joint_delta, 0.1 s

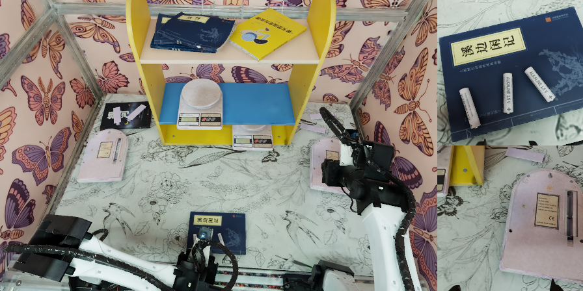R joints -11 57 52 -41 -7 -8, 293 -334 201, 70 0 -72, 0 -100 0, 60. L joints -101 92 53 -50 -42 -87, 63 29 75, 65 -13 -75, -22 -98 -2, 31. Camera -98 -27 848, 57 4 -82, 6 -100 -1

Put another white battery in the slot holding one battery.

R500500500500500500501 L528515477582491541501
